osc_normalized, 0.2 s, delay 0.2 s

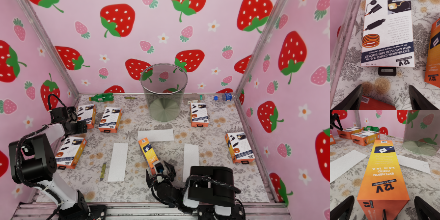R 188 -17 67, 86 43 -26, 45 -89 3, 94. L 419 432 76, 56 9 -82, 16 -99 0, 72. Camera -116 -57 885, 63 0 -77, -1 -100 0

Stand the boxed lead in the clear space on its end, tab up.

[0.031, 0.007, -0.009, -0.003, 0.005, -0.013, -0.91, 0.000, 0.000, 0.000, -0.003, 0.001, -0.002, -0.52]
